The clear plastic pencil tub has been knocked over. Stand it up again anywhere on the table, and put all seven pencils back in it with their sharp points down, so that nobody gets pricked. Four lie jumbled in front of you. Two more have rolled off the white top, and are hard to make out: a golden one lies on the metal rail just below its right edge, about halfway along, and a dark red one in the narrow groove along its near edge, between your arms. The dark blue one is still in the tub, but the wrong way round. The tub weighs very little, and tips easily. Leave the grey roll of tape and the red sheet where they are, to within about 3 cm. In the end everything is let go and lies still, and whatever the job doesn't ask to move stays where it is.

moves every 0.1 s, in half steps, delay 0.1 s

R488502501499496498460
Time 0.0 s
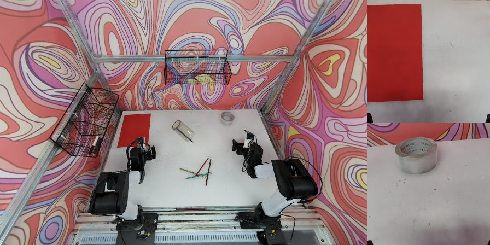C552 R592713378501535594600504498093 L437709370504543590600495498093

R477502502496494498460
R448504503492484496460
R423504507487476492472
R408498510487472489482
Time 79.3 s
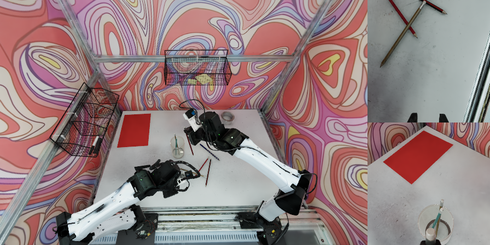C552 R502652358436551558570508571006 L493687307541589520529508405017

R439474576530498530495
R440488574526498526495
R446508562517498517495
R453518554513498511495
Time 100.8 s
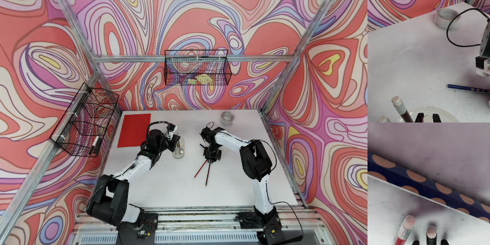C552 R541727344498598479597497474018 L492684372567540563572484432006

L499512498
L498504501
hold
hold
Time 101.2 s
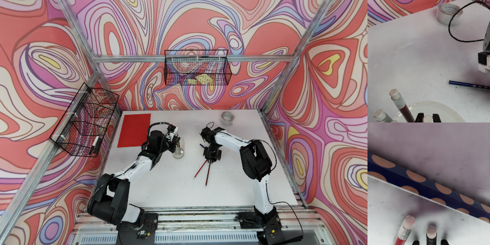C552 R541727344498598479597497474018 L491686372566541563573484433006

hold
hold
R500500500499500498482 L500500500500500500514
R500500500499500498482 L500500500500500500510
R500500500500500500495 L500500500500500500508
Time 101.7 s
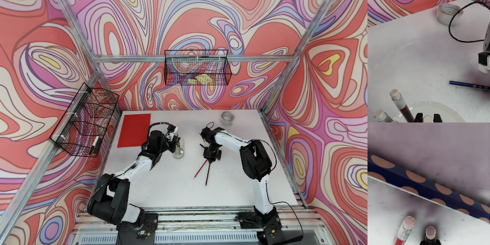C552 R541727344498598479597497474006 L491686372566541563573484433017

R500500500500500500495
R500500500500500500495
hold
R500496500 L499492498
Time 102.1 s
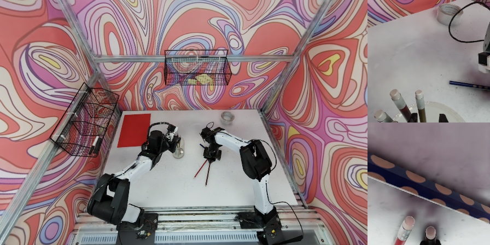C552 R541727344498598479597497474006 L491686372566541563573484433016

R500492500 L498484497
R500484500 L494468492
R500476500 L488450487
R500466500 L473430470
R498458504 L464412457
R498462504 L465426462
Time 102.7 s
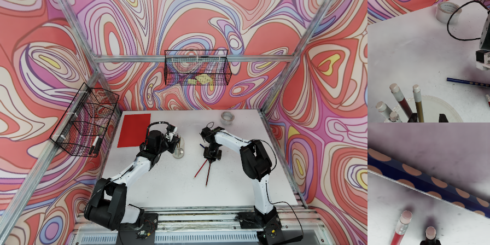C552 R541725343499597478597496474006 L489681368566541563574484434016

R492454503506498501495 L459444453
R490446503511496502495 L456462446
R488446504511496502495 L458470449
R475428503522492504495 L463474450498504501500
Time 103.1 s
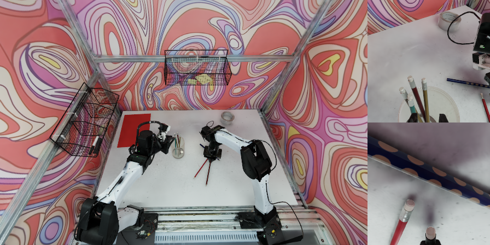C552 R541723343499597477597495475006 L481671363565539566575484436016

R465408506531488505495 L469488454497504502500
R454388509542484504495 L474500464494502502500
R447380512548484505495 L480502475495500504500
R458398513542488504495 L490502483
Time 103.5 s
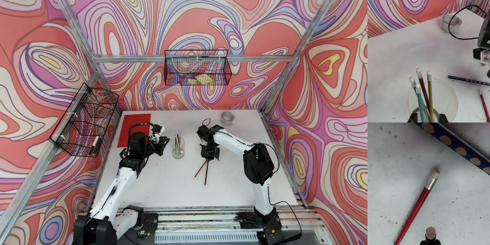C552 R534713342499599490599499483006 L476669359564539567576484437016

R462404513544490503495 L489502488497500502500
R463406514546490501495 L486496491
R465410516542490504495 L486494491501498502500
R455398520548488507495 L486492491
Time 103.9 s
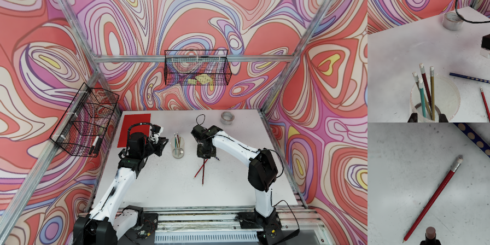C552 R529705342500600504600500491006 L475670360563540567577483438016

R455390523550488508495 L487492492501498502500
R459398522548490507495 L487494492
R455392520550490508495 L487494492501496502500
R454388521553488508495 L484494492
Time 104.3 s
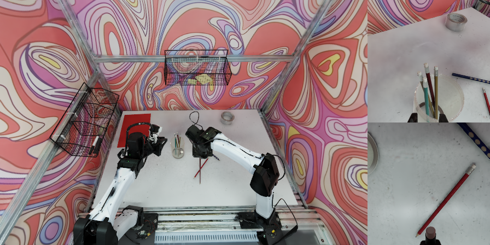C552 R523697342499598520600501500006 L474670360562540568578483439016

R459396522549490509495 L484496492501496502500
R455388520550488511495 L481496494500494503500
R454382521553488511495 L482500496500494503500
R458388521550488511495 L484498495500494503500
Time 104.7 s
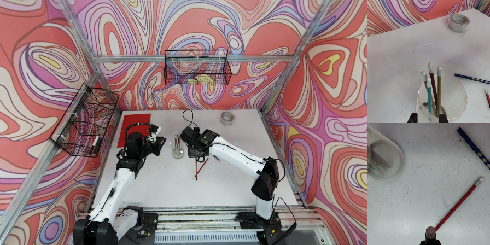C552 R516689343497593536600500507006 L472670360560540569579483441016

R455382520551488512495 L482498496498492501500
R454376519554486513495 L481500494500492500500
R460382519549488513495 L481498494500492500500
R456378517552488514495 L479498495500492500500
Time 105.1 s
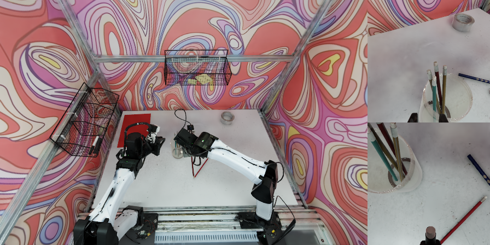C552 R509680344493586550599499516006 L470671360558541571581484443016

R459378518551488515495 L482494499501492502500
R459376518551490515495 L482494499501492502500
R470392517542494517495 L485494496
R476398515537494517495 L486494495
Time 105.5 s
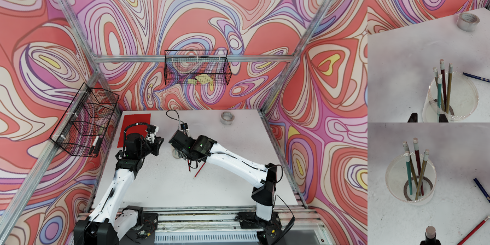C552 R503673345488577562597497524006 L468671361556541572582484445016

R481406514533496515495 L486494495
R479404513533496515495 L486494495502496499500
R480404510532496516495 L488494494
R481410509530496518495 L491494494
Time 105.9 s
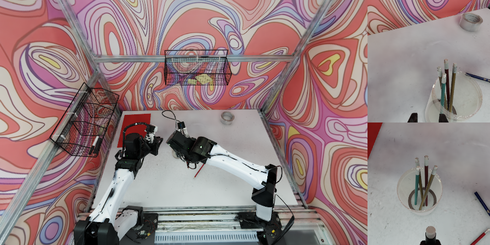C552 R500669346485572568596495527006 L467671361555541573583484447016

R486418508526498516495 L494490495
R488420507525498517495 L494490495503496500500
R488418507525498517495 L492490496
R486416508526498518495 L492490496
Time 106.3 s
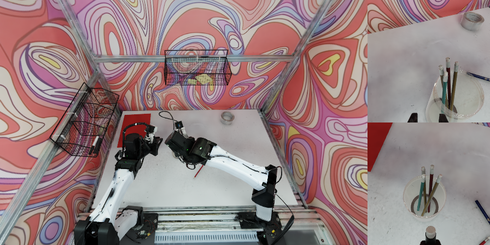C552 R499667347484569570595493529006 L467671361554542573584484448016

R488418507523500518495 L494492495
R492422506521500519495 L495494496
R495426506519502519495 L495496496
R496432505517502517495 L495496496
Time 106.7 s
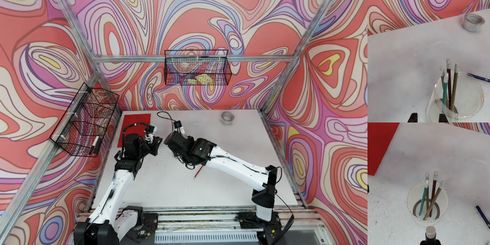C552 R497665347482567572595493530006 L466670361554541574584485448016

R498434504517502517495 L496500498
R498434504517502517495
R500438503515502517495 L499504498
R501450502509502513495 L500504497
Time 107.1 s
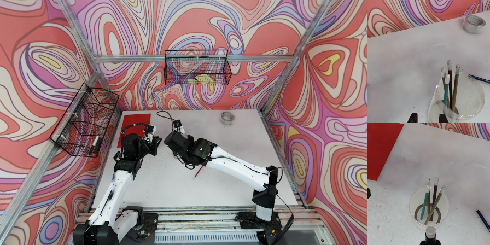C552 R497661348480563575595495530006 L466670361553540575584485448016

R501470502506502508495
R498494501
R500512500
R499516498
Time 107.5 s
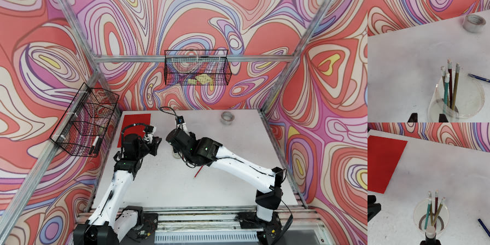C552 R497655348477559578596499529006 L466670361553541574584485448016

R499516498
R499516498
R499514498
R499512498
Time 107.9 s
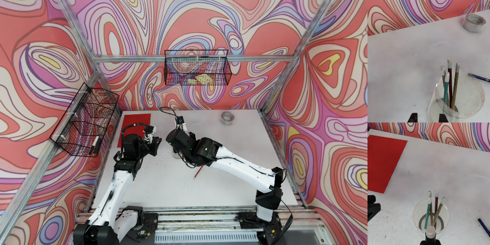C552 R497656348478559578596498529006 L466670361553541574584484448016

R499508498
R499508498
R500508500
R497500510502500499495
R494492519504498499495
R486478545512500503495
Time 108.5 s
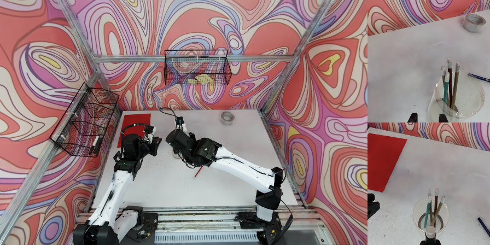C552 R497656348478559578596497529006 L466670361553541574584484448016

R479464570522500506495
R472460590527500510495
R474460603530502510495
R477464584524500510495
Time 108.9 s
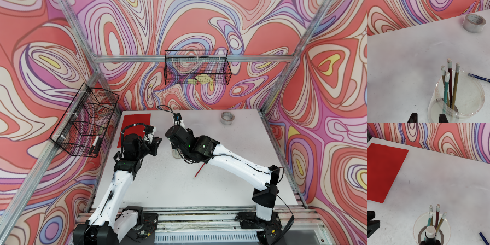C552 R494654358476552582595496530006 L466670360553541574584484448016

R475470575521500509495
R475478570519498509495
R477492564514500509495
R481508556510500507495
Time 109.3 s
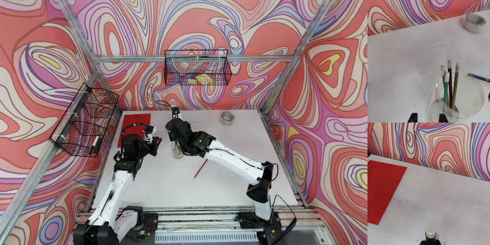C552 R491653368476545586596496529006 L466670360553541574584484448016

R486532535505498506495
R488552521504496505495
R495574511
R501564504503498508495
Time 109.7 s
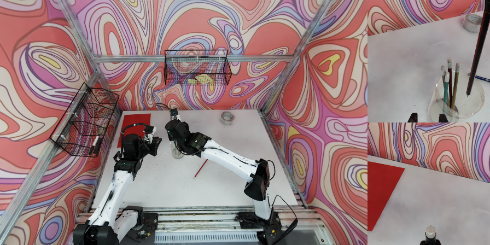C552 R490666370477547585595493529006 L466670360553541574584484448016

R502518503508498514495
R501498502513498521495
R500498500514498522495
R500502497511500519495
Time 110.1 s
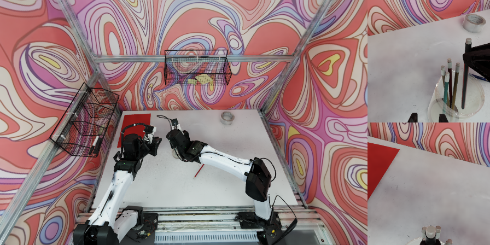C552 R492679369478548585595492529006 L466670360553541574584484448016

R498510501510500517495
R497508502509500516495
R498508501508500514495
R496496501508500514495
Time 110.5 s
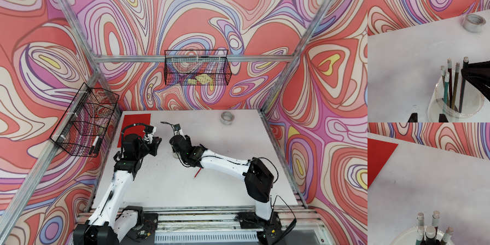C552 R493688368477547585595492529006 L466670360553541574584484448016

R494490502508500514495
R494488502508500514495
R494490502507500512495
R494492502505500511495
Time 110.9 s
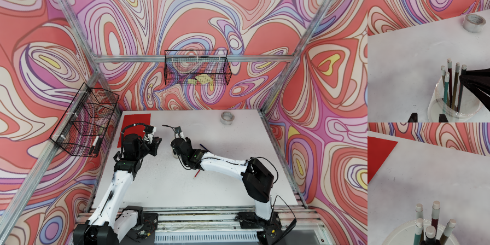C552 R493691368476546586595494529006 L466670360553541574584484448016

R494490502505500511495
R494488502504500509495
R494494499504500509495
R496496501504500509495
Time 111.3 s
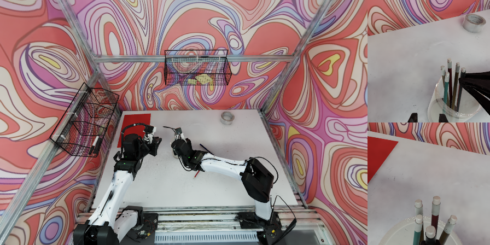C552 R493692368476545586595495530006 L466670360553541574584484448016

R496496501503500508495
R494490502503500508495
R492484503503500508495
R494486505503502508495
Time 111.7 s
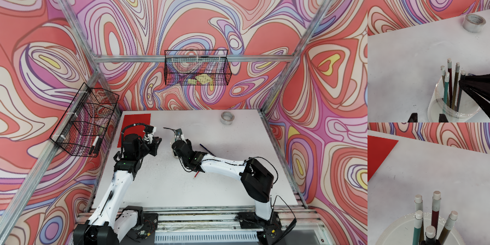C552 R494693367475544586595495530006 L466670360553541574584484448016

R495486504503502508495
R495486504503500508495
R495486504505500506495
R497490502
R498494501
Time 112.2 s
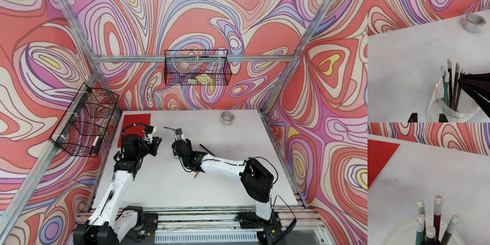C552 R493692368474542587595497530006 L466670360553541574584484448016

hold
hold
hold
hold
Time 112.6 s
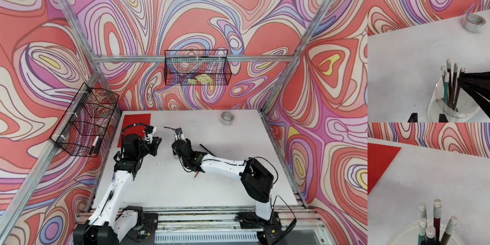C552 R492691368474542587596498530006 L466670360553541574584484448016

hold
hold
hold
R500498500499500498514 L500500500502500499511
R500498500499500498510 L500500500502500499511
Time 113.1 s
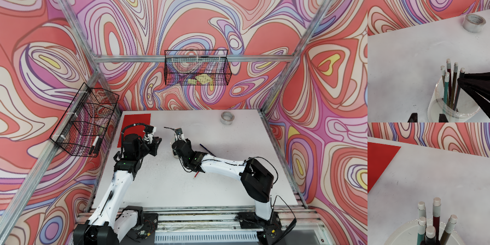C552 R492692368474542587596498530008 L466670360553541574584484448021

R500498500499500498507 L500500500500500500506
L500496503
L500496503
L500496503
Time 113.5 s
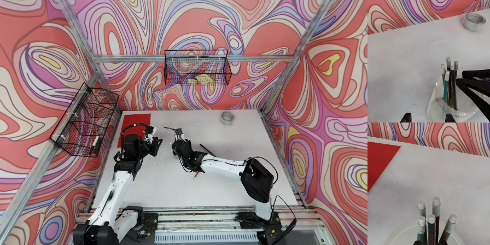C552 R493692368474542587596497530016 L466671360553541574584484448027

R498496501 L500496503
R498486501 L500496503
R499478498 L500496503
R501462492 L500496503
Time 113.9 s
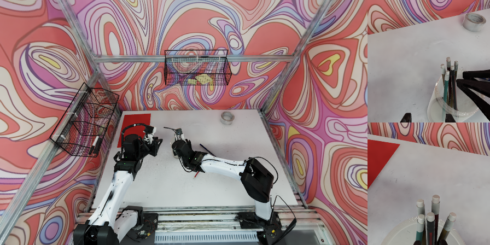C552 R493691368475543587595497530016 L466671360553541574584484448027

R505448484 L500496503
R513434463 L500496503
R518426447 L500496503
R517442453 L500496503
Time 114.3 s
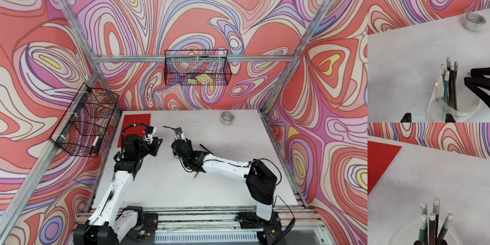C552 R493683363474542587595497531016 L466671360553541574584484448027

R529468444 L506500495498500501500
R541496441495502496500 L511504487497500502500
R545514440492502493500 L512506486495502504500
R556520442490500493500 L525520470487502509500
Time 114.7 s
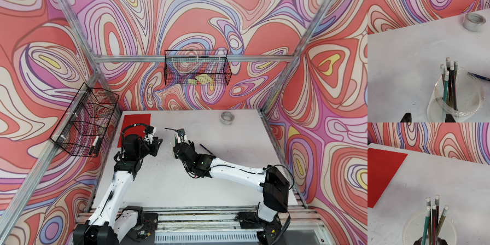C552 R497676354472542587595498532016 L467671360554541574584484448027

R564524446490498493500 L536530454482502516500
R563528457490500493500 L535530452482502516500
R562534462488496494500 L535536452477500519500
R560540466485494493500 L537544453474498522500
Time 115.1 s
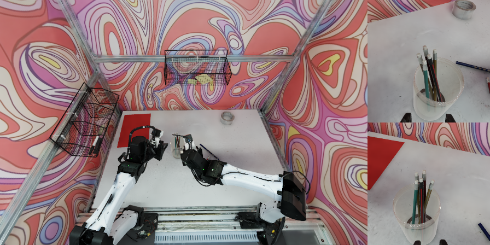C552 R506677346472545585595497532016 L475674354555549567581486444027

R567552466483490490500 L547550449470498524500
R567552466480490490500 L552558452467498526500
R568554465480488490500 L549564462464494529500
R570554467480488490500 L549564469465492530500
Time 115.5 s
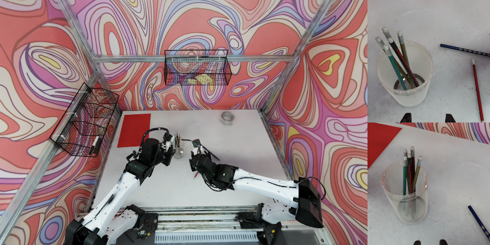C552 R516681340470551581593496537016 L487680347553562557579487440027

R571558465481486487500 L550562476468492531500
R570558467481486487500 L550560483468492531500
R568558465479484485500 L551558488471492531500
R546550474483488487500 L526544491478490524500
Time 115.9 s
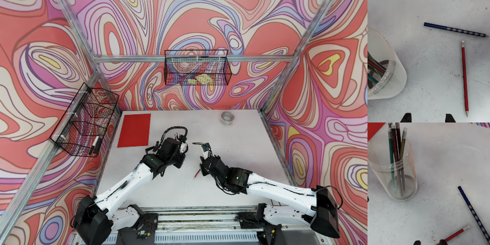C552 R528686335469558576591495541016 L500687345546576546579488440027

R544550473483488487500 L524546492478492524500
R549554472482486486500 L530548498477494526500
R565560467478486484500 L548554505472496530500
R550548473483488487500 L531550495479498525500
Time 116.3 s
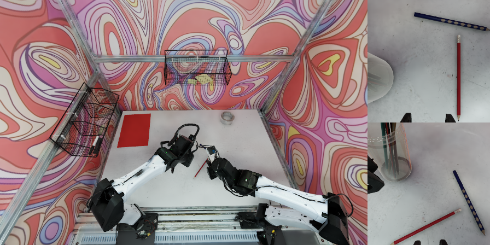C552 R537689332469563571589494545016 L509693346539584538580489441027

R546548471482488489500 L524554495477498526500
R546554469479486485500 L523554498474498529500
R560560466477486482500 L544558510471498531500
R543550471482488486500 L523554498476498528500
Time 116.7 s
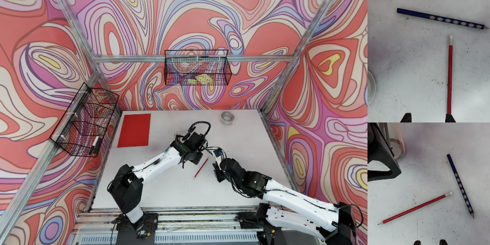C552 R545692328469568566587493548016 L519698350532590529581490442027

R542550469481486487500 L516562491474500529500
R544552468479486485500 L513562491471500531500
R549554469478488484500 L527562503471500531500
R538546470481488487500 L516560491473502527500
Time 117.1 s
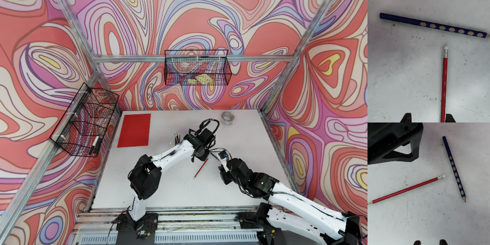C552 R552695326470573561586492551016 L527705355525595521581492442027

R530544473481488487500 L499558478471502528500
R527544476482490489500 L492548476473502527500
R527542476483490490500 L497542482476502525500
R522538476484492492500 L492546479476502525500
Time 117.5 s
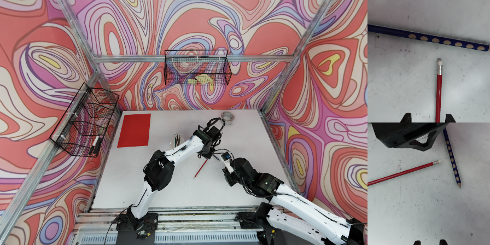C552 R556698324471577557584491554016 L532710357519597514581492442027

R519534479485492493500 L487544472478502524500
R514532482487492492500 L484540472479502523500
R513532483488494494500 L483534473481502521500
R513532483488494494500 L486534473483502520500
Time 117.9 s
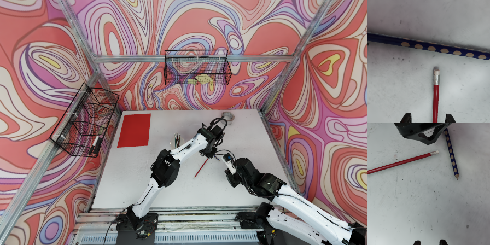C552 R559699322473579555583490556016 L534714358515598509581492442027

R514530485488496494500 L486536473483502520500
R514530485486496495500 L484536475481502521500
R509528486488496497500 L482532471483502520500
R508526487490496497500 L478530469484502519500
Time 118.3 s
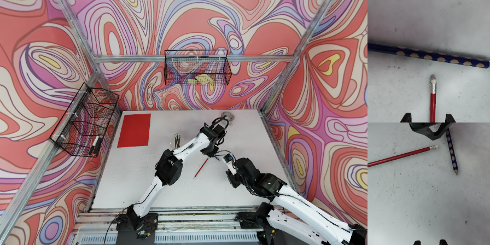C552 R560700322474581553582490556016 L536715360514599507581492442027

R503524488490496497500 L471526467486502518500
R503524488492496499500 L476522470487500517500
R502524489490496497500 L477522472489502515500
R503524490492496499500 L477522472489502515500
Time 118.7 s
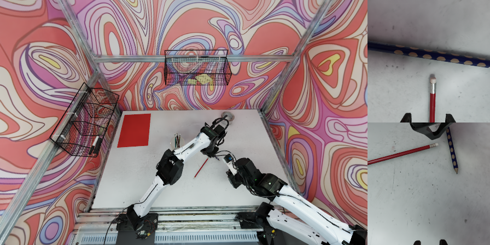C552 R561700321473581552582490557016 L535716358513599505581492442027

R501520492492498499500 L480522475491500514500
R501514494 L484518482493500510500
R500506497 L487514489495500506500
L491508494
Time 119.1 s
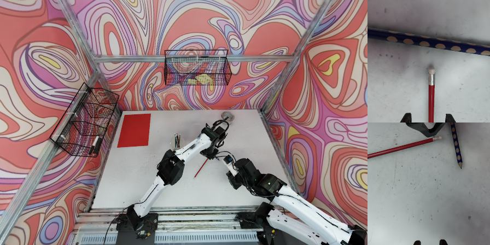C552 R561702320473582550581492558016 L533718355508600501581494441027

L493506498
L496502501
L500496503
L502494503
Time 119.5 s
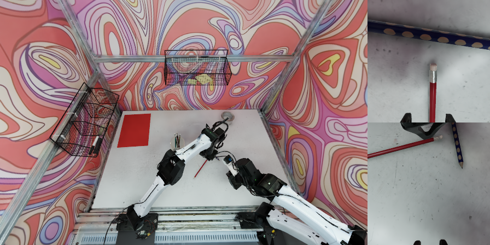C552 R561702320473582549581492558016 L533719355507600499581494442027

L502494503
L502494503
L502494503
L502494503
L502496503
L502496503
L502496503
L505498504
L508502507
L511510509
L515518514
L516530515
L515540514
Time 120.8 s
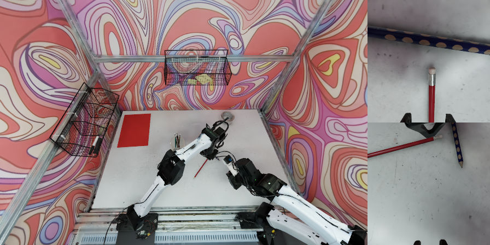C552 R561702320473583549581492558016 L534719356508600500581494441027

L513536511
L511530509
L510524510
L510522510
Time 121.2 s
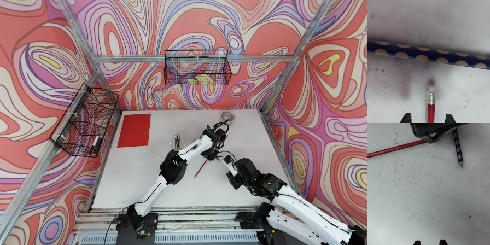C552 R561702320473583549581492558016 L535724357507600500581494441027

L509520509
L506526505
L506526505
L506524505
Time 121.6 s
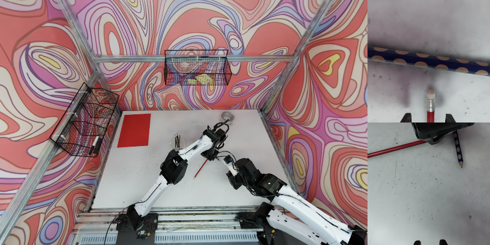C552 R561702320473583549581492558016 L535725357507600500581494441027

L504526502
L500526500
L500524500
L499524498
